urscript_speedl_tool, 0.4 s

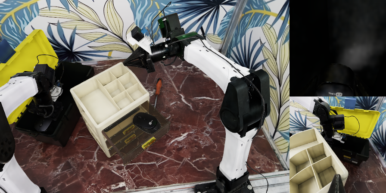R -61 477 507, -94 32 -10, -11 -2 99, 0. L -390 691 429, -25 96 10, 94 26 -22, 59. Camera 774, 0 80 60, 100 0 0

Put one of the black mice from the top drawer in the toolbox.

speedl(in_tool([0.000, 0.000, 0.000, 0.00, 0.00, 0.00]), a=5) # right
rq_move(255) # right
speedl(in_tool([-0.004, 0.014, 0.060, 0.00, -0.01, 0.00]), a=5) # left
rq_move(204) # left
